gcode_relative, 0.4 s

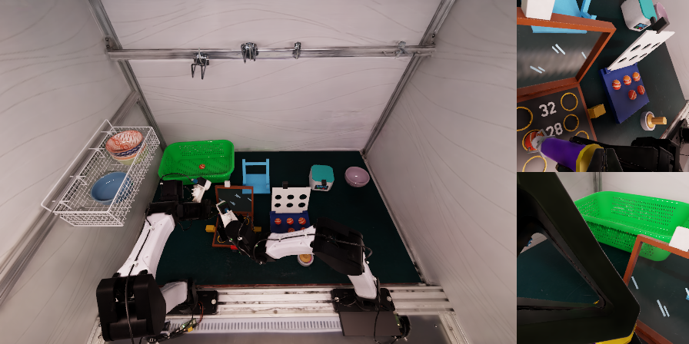R 271 198 150, 78 56 -27, 58 -81 0, 21. L 273 202 193, 39 -72 -57, -34 -69 64, 0. Camera -129 57 874, 65 0 -76, -1 -100 -1

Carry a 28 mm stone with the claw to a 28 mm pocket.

T1 G91 G1 X0.9 Y0.0 Z-1.0 A0.0 B0.0 C0.0 S0.0
T2 G91 G1 X0.1 Y0.2 Z-1.1 A0.2 B0.0 C0.1 S0.0
